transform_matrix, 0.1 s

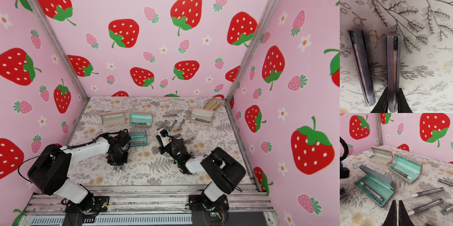R 309 -40 135, 75 64 -18, 65 -76 0, 5. L 199 172 23, -2 -2 -100, 0 -100 2, 14. Camera -148 -78 893, 65 -3 -76, -2 -100 3
right matrix: 0.133 0.650 0.748 0.309 0.118 -0.760 0.640 -0.040 0.984 0.003 -0.178 0.135; gripper: 0.005
left matrix: 1.000 0.002 -0.021 0.199 0.002 -1.000 -0.019 0.172 -0.021 0.019 -1.000 0.023; gripper: 0.014

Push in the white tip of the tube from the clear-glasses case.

right gripper: 0.004
left matrix: 1.000 -0.006 -0.010 0.201 -0.006 -1.000 0.000 0.175 -0.010 0.000 -1.000 0.021; gripper: 0.000
